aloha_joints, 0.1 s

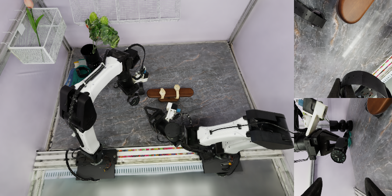R joints 81 80 27 39 40 99, 164 39 166, 75 63 -19, -14 -13 -98, 65. L joints -30 106 94 -82 9 25, 273 118 144, -14 -11 -98, -80 -57 17, 6. Camera -110 40 841, 46 0 -89, -4 -100 -2
[-0.526, 1.842, 1.642, -1.427, 0.155, 0.431, 0.07, 1.415, 1.404, 0.464, 0.684, 0.692, 1.721, 0.72]

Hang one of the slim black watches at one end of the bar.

[-0.526, 1.846, 1.644, -1.426, 0.154, 0.431, 0.00, 1.374, 1.394, 0.603, 0.414, 0.632, 1.776, 0.72]
